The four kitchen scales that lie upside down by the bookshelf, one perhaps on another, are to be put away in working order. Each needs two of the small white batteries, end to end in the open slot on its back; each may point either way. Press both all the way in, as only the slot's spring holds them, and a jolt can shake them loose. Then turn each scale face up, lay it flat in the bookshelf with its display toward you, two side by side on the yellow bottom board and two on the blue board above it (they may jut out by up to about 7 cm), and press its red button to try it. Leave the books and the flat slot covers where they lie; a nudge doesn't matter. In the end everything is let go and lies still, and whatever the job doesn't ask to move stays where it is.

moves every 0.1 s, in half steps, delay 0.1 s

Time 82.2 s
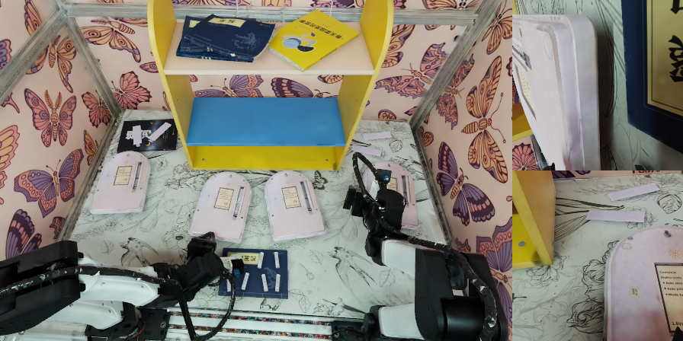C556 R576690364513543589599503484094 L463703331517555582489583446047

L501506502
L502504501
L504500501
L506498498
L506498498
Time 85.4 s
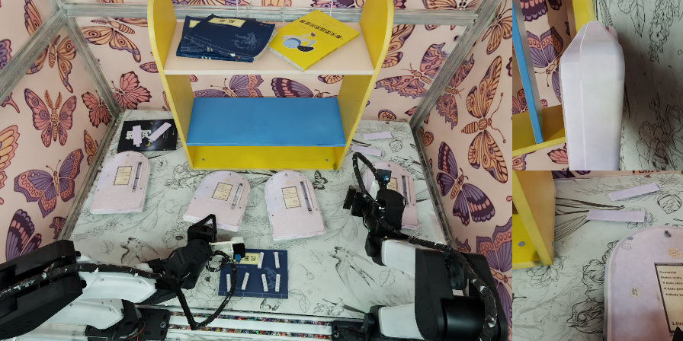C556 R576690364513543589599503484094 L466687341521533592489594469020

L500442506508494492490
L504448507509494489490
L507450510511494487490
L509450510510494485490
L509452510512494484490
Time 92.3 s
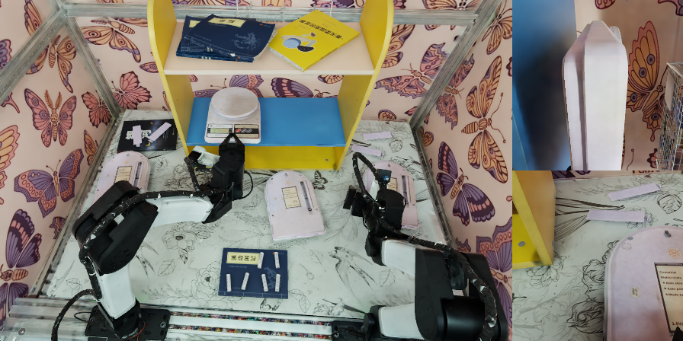C556 R576690364513543589599503484094 L479662392498509600502400509020

L498520501
L498524499497500497490
L498526499
L495526497
L495528497496498495490
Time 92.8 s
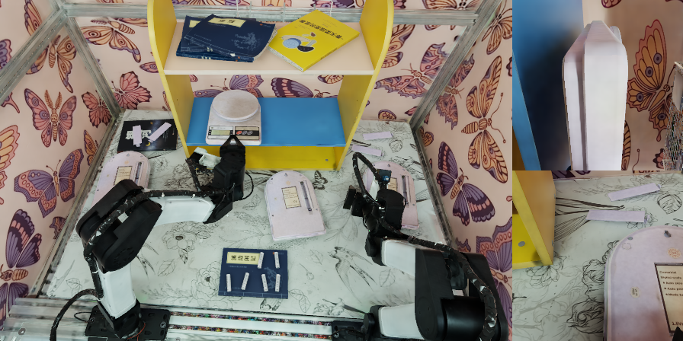C556 R576690364513543589599503484094 L479665392498510599502401510020

L495530495
L493530496
L493534496495498497490
L492534494
L492534494494500502490
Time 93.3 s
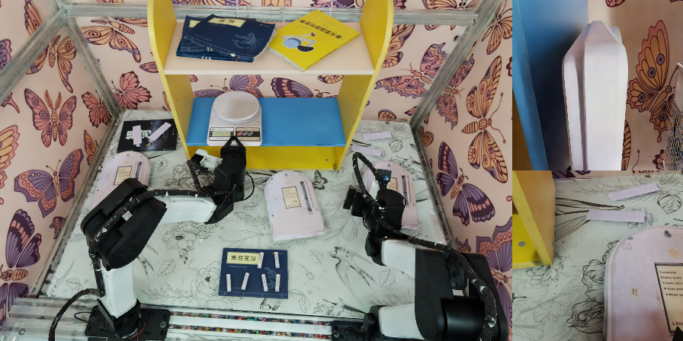C556 R576690364513543589599503484094 L479666393498510600500400510020

L492532494494500502490
L492532492
L492530492497500503507
L492530492499500502500
L492530492501500502514
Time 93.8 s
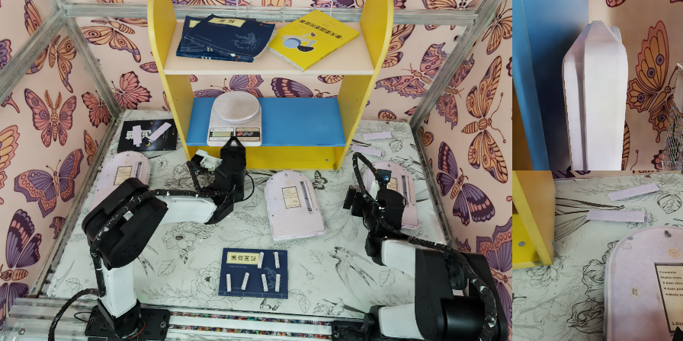C556 R576690364513543589599503484094 L479667393498509600498400509020

L494528493501498504500
L496524495502498506500
L498522494504498505495
L496522495504498505504
L498522492504500505500
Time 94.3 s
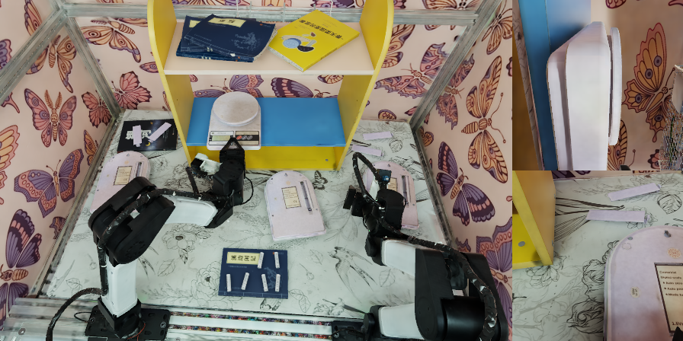C556 R576690364513543589599503484094 L479669392498505600497400505031

L498522492502500508510
L498522492500498508506
L498524492496498509509
L498528494494498510507
L496530495493498510500
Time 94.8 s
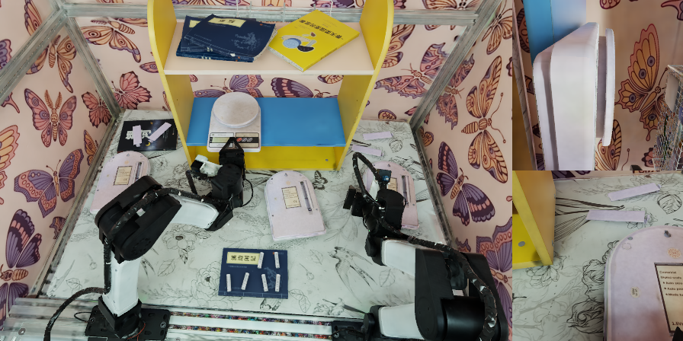C556 R576690364513543589599503484094 L478669392498500600495400500047

L498532494491498511500
L498534492491500511500
L498534492491500511500
L498534492491500511500
L500530494491498511500
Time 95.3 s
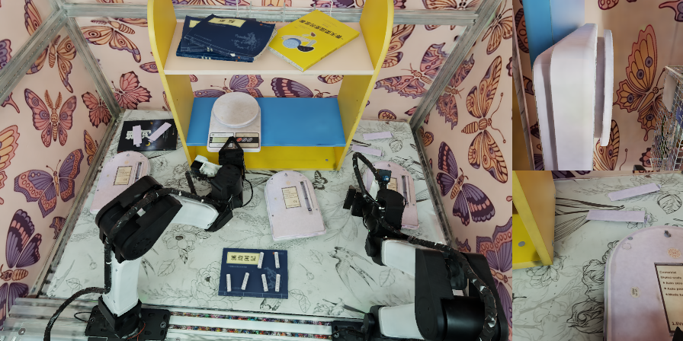C556 R576690364513543589599503484094 L478670392498500600496400500047

L499526496491498511500
L498524499492498508500
L500518500494500508500
L500514500495500505500
L500508500
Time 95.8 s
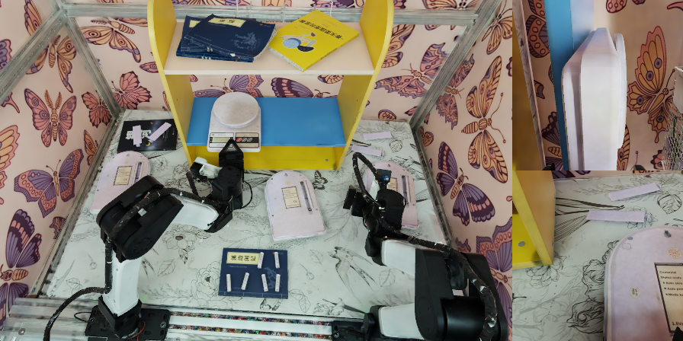C556 R576690364513543589599503484094 L477673392497503600500400503047

hold
hold
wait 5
L498496494
L499494488501498498500
L499494475
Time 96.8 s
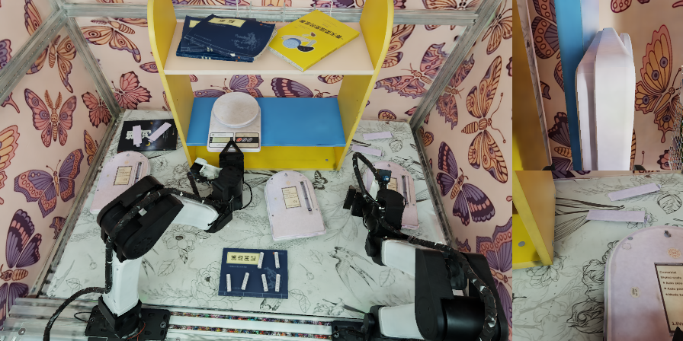C556 R576690364513543589599503484094 L477674391497505600502400505047

L500486465
L502484448
L503484435501500498500
L508484431496502499500
L510480433490504503500
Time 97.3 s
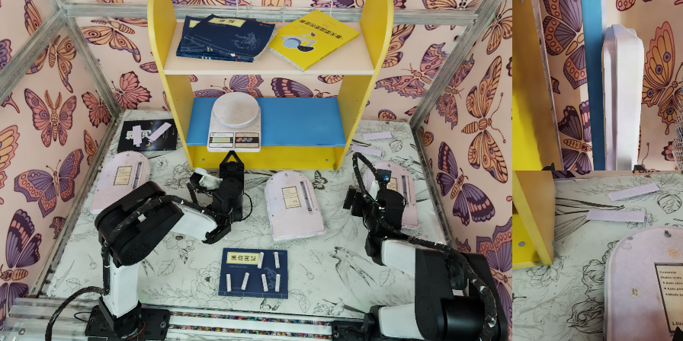C556 R576690364513543589599503484094 L478677381498507600505400508048

L512466447486508502460
L515462456482510503460
L516460475476512505470
L517464487471514506492
L521454507468516503500
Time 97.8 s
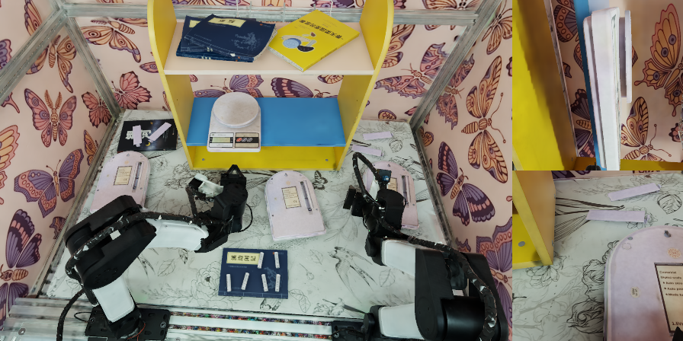C556 R576690364513543589599503484094 L480671373502518598510402518000

L524444520466518499500
L518450528463518496500
L511458532459516495500
L506474528453516495500
L506482521448516494500
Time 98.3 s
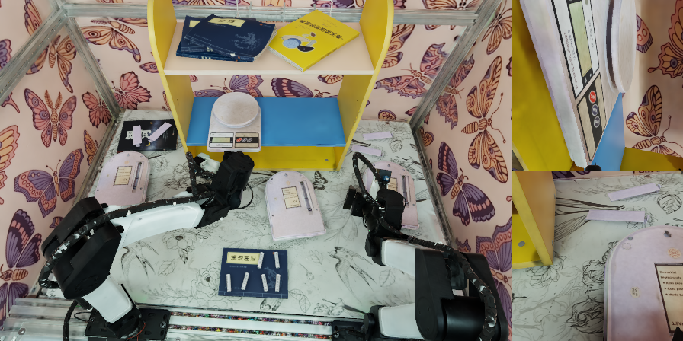C556 R576690364513543589599503484094 L484662380511537592511407536000

L502500514445512497500
L498522509444510501500
L495540505449508504500
L490542503457504504500
L491526505471502500500
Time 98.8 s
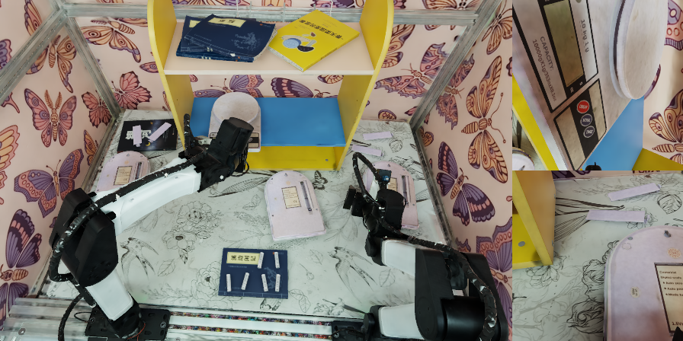C556 R576690364513543589599503484094 L483662385515561578514421559000

L496508507484500496500
L500496508493500496500
L503490510498498494500
L503484510500498494500
L503482510500498494500
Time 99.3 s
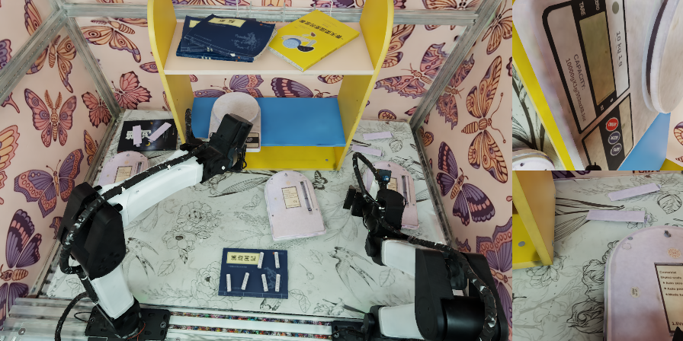C556 R576690364513543589599503484094 L482666386514566574516425565000

L503482510500498494500
L502482508502498493500
L502482508502498493500
L502482508502498493500
L502482508502498493500
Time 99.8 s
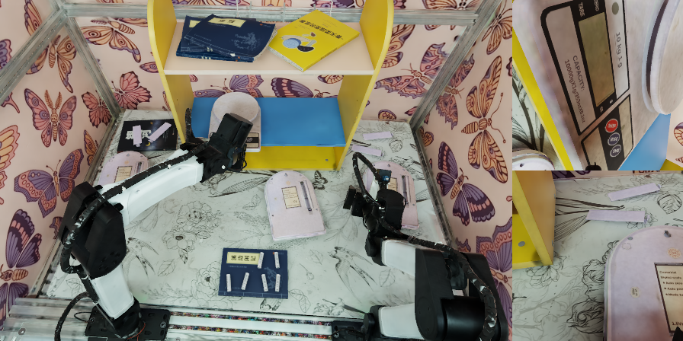C556 R576690364513543589599503484094 L482665386514566574515425565000

L504486505
L502494501
hold
hold
hold
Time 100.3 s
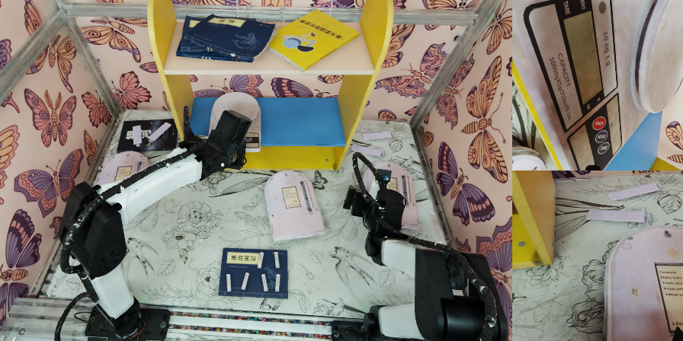C556 R576690364513543589599503484094 L483664387515565574512424564000

L501500502
L502500506
L502502514
L502506522
L502510531
L501512535
L503512532
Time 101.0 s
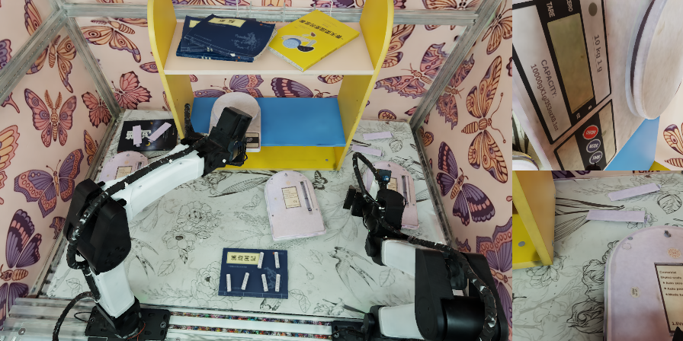C556 R576690364513543589599503484094 L483665391515565574511424565000

L501512527
L503512518
L504512513
L505512509
L504512507506504498500
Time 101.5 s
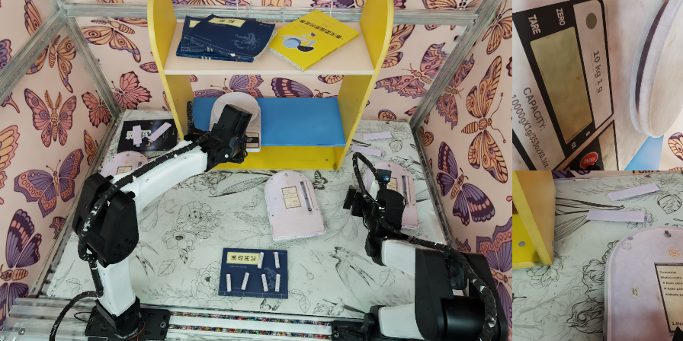C556 R576690364513543589599503484094 L483667394515566573511425565000

L501518504
L498528501
L495528497501502504500
L495524495
L493526491
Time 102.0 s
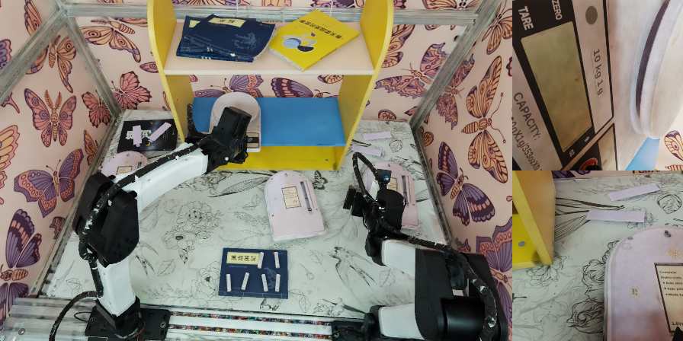C556 R576690364513543589599503484094 L484668395516564575510423563000

L491528490497502505500
L490528488496502507500
L490528486494502508500
L488528487494502508500
L488528487494502508500
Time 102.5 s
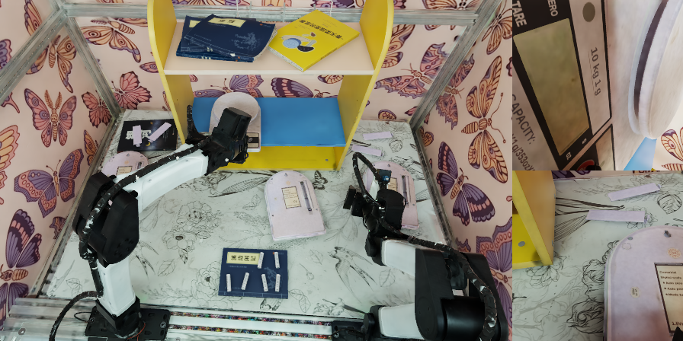C556 R576690364513543589599503484094 L484669395517563576509422562000

L488528487494502508500
L488526487494502508500
L488526487492502508500
L490526486492500508500
L490526486490500507500
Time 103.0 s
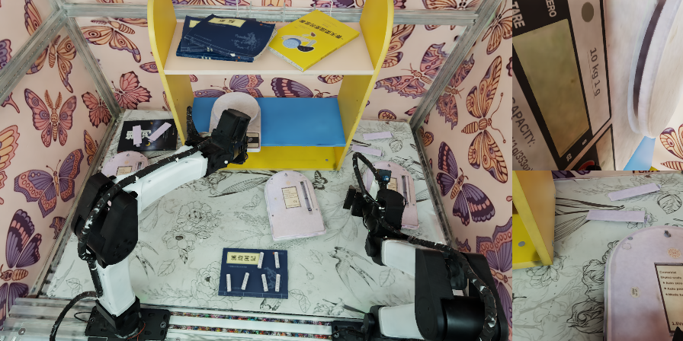C556 R576690364513543589599503484094 L484669395517562577510421561000

L490524486490500507500
L490524488490500507500
L491522490491500507500
L493522491491500507500
L493522491493500506500
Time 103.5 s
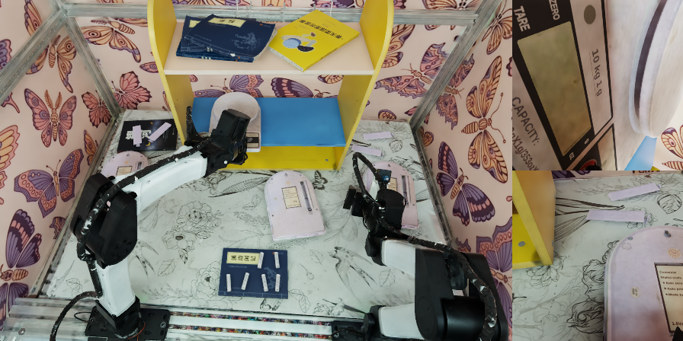C556 R576690364513543589599503484094 L484669395517562576511422561000

L493520491493500504500
L493522491493500504500
L494522493493500504500
L494520493493500504500
L494520493493500504500
L494520493493500504500
L494520493493500504500
L495520495493500504500
L495520495493500504500
R497510488492510508460 L496518495493500504500
R491518475486520516460 L496516495495500504500
R469518455475528523460 L499508496495500504500
R448512442469534529475 L499502496495500504500
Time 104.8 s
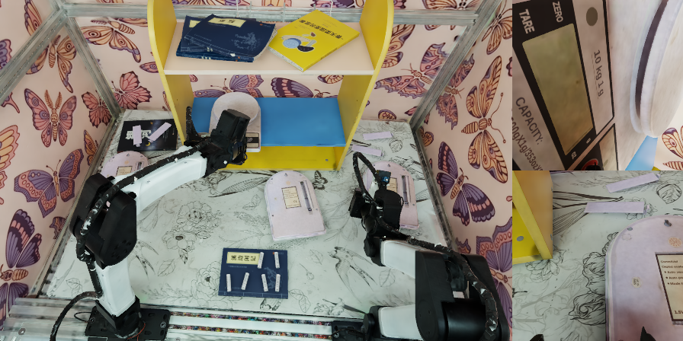C556 R573692361515548586597508479046 L484669395517562576511422561000

R424504422461530530484 L499488498
R413500404454526527500 L502476499
R408510380443518520500 L504460501
R410518363435510512500 L507444504
R419524352432508502500 L510426499509498493500
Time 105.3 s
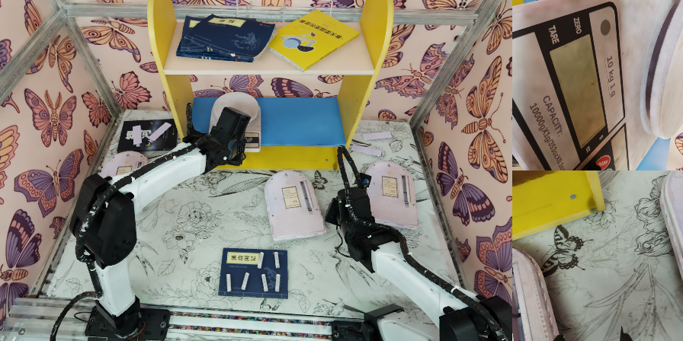C556 R549687348505567574595520474031 L481669391513569571516428568000

R427524344434508496500 L513410496514498490500
R438520347446514486500 L518398483519498486500
R449516354459518480500 L514386469522496483500
R457514369478522475500 L516378452525502485500
R465504381496524472500 L516374448529506484500
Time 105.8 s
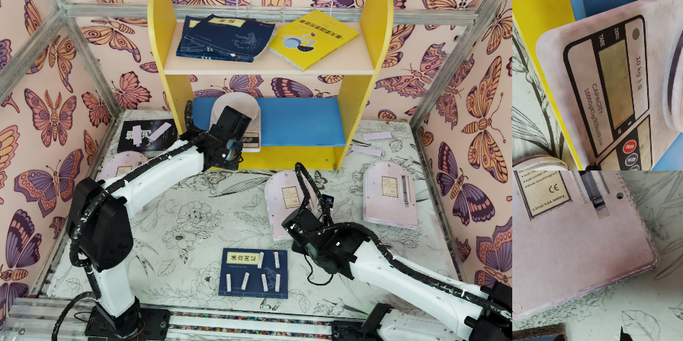C556 R525689321501586551596512476031 L479667382509576565521435573000

R463498390516520475500 L496380455529522494500
R459492397529514477500 L480392464526536505500
R465492404534506480500 L449410475524558520540
R468492414534498482500 L427422483523574531540
R482498436531496483500 L399434489527584536540
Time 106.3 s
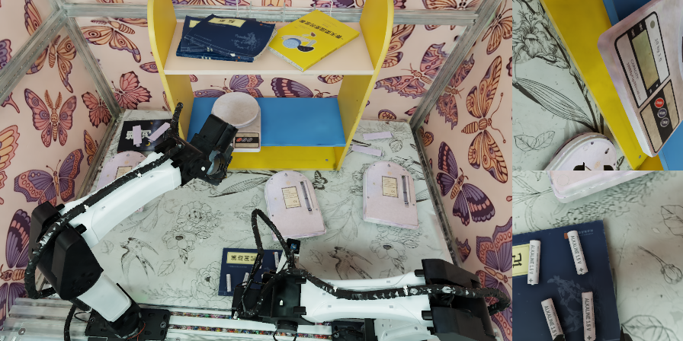C556 R508691295505582557598507482031 L467663368511580558547444568038

R494502456524492483500 L392438493530592539522
R511504489520496484500 L391440495536594540515
R519502509516496483500 L390442502543594542500
R524496520516498483500 L388444502550590544500
R529498521514500484500 L388444507555588547500
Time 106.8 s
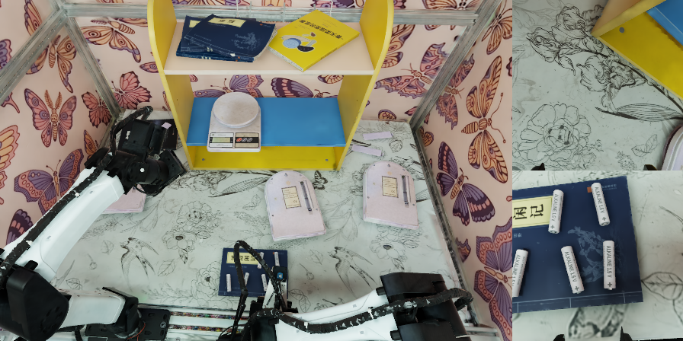C556 R503694288503579561599507486031 L434666359513586549585465539059

R531498520514500482500 L384442510560580552500
R533496520514498482500 L382440514563574555500
R532496518513498480500 L395438519563560553500
R534496517513498480500 L406434526560548550500
R534496517513498480500 L432428540556534538500
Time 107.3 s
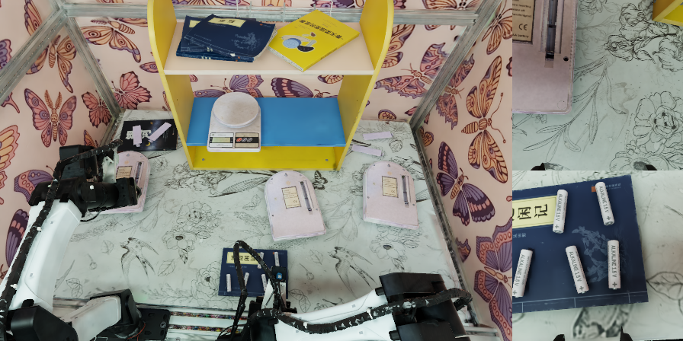C556 R503694288503579561599508486031 L408671348509586551599486506059

R535496519513498480500 L448424550554522531500
R533496516511498480500 L469420561552514523500
R529496513510500483500 L481416566549510518500
R521496509505500488500 L488414568547508514500
R512498505502500493500 L486412570547506512500
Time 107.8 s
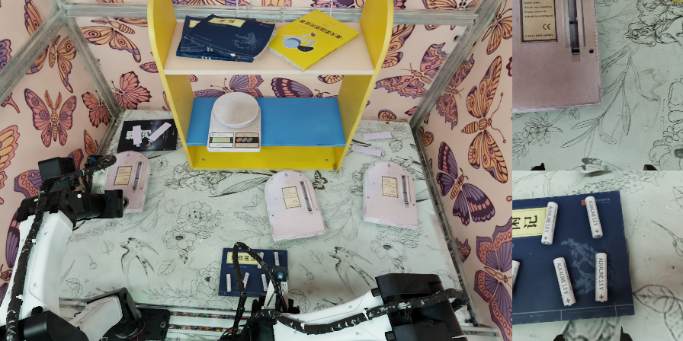C556 R506694290508575566599501487031 L403673345507585552600493497059

R506498500 L486414568547504512500
L486414568547504512500
L485416566546502510500
L486422562543502511500
L486436554536500509500
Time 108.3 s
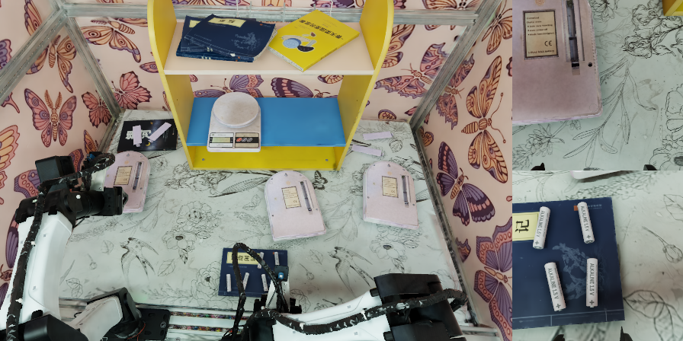C556 R507694291509574566599499487031 L403669348507581558600494495059

L487454541525500508500
L490470532518500505500
L492480523514500504500
L494488516509500504500
L496494509
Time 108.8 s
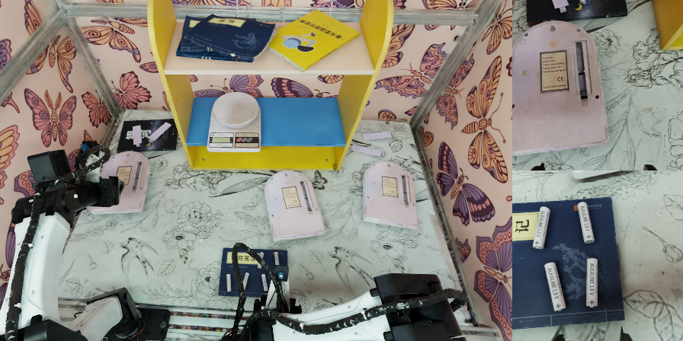C556 R507694291509574566599499487031 L402662354505573568600498494059

L497500505
hold
L499506498
L499506498
L499506498
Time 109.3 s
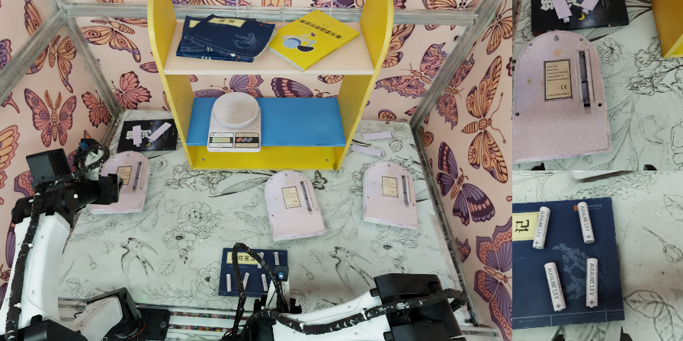C556 R507694291509574566599499487031 L402661355505572570600499494059

L499506498
L499506498
L499504498
L501504496
L501504498
L499504498
R497504503501498502500 L501504496
R494508508 L501504498
R492516517503498503500 L501504498
R489520526505496503500 L499504498
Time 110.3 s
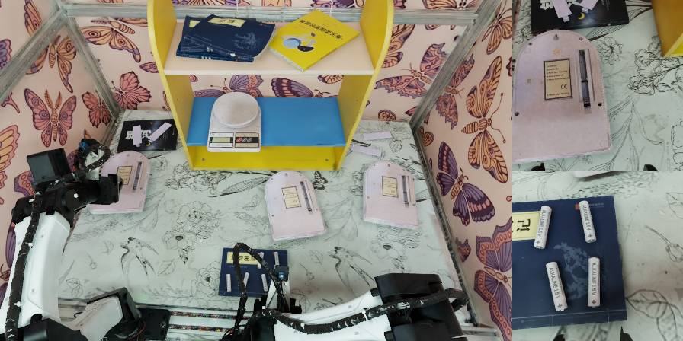C556 R507695291508575566599501487031 L402662355505572569600499494059

R493528533507496502500 L499504498
R492530538509496502500 L501504498
R494532537509496502500 L501504498
R491532534508496500500 L499504498
R492534525508496498500 L499504498
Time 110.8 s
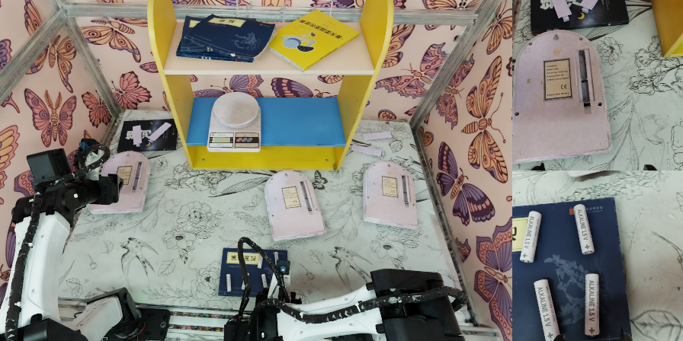C556 R508701296508575566599502486031 L402662355505572569600499494059

R493534521508496498500 L499504498
R497530513507498496500 L499504498
R499526513507498496500 L499504498
R499518511507498496500
R501514510509498495500
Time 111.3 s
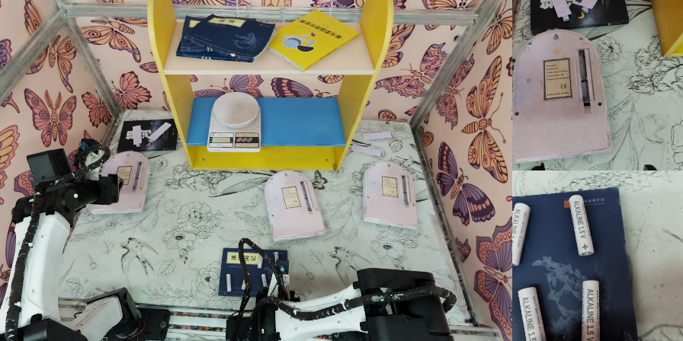C556 R508706298508575566599502487031 L402662354505572569600499494059

R500510508507498494500
R502510506505498495500
R502510506505500495500
R501510504
R501510504
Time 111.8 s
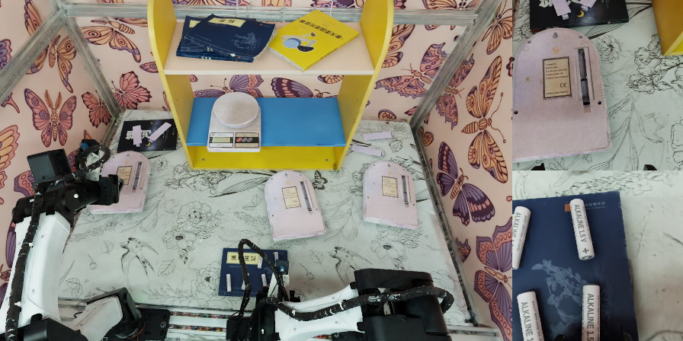C556 R508706298508573568599501487031 L402662354505572569600499494059

R501510504
R500510500
R499510498
R499510496
R498508494
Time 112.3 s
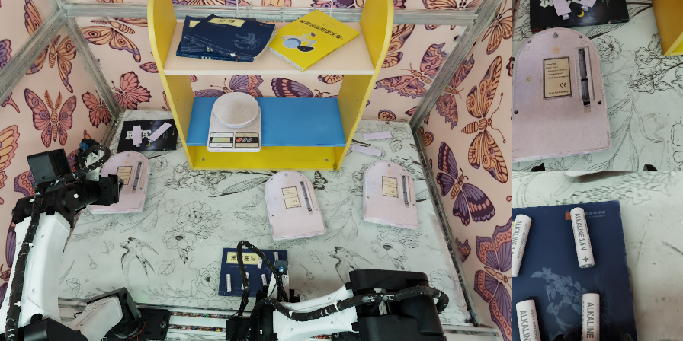C556 R508706300509570570599500487031 L402662354505572569600499494059

R498508494
R500510494494500500500
R500510494494500500500
R500508494494500500469
R500508494494500500469
R502508493493500498487
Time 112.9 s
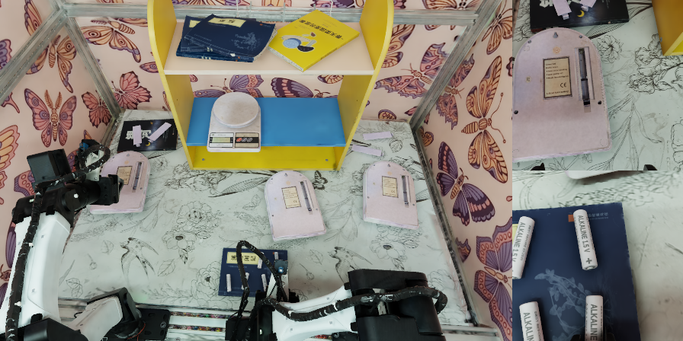C556 R508706300508570571599501488009 L402662354505572569600499494059

R504508493493500498492
R504508493493500498492
R502508493493500498492
R505508495
R505506495
R507504494
R509500493495500497491
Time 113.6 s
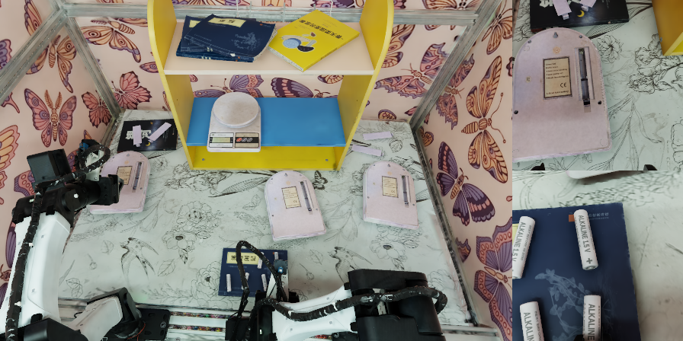C556 R508706300508570571599501488009 L402662354505572569600499494059

R510488493495502495491
R512478492494502493491
R512460490494502493491
R510442493
R503432497502500501491
R493422506510500507491
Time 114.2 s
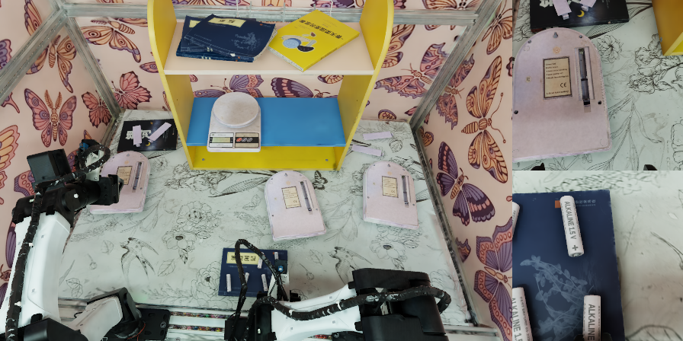C556 R510704297513576564599494487009 L402662354505572569600499494059

R487428512513500511491
R485438514516500512491
R488448516515498510491
R488454516517498510491
R488456516517498510491
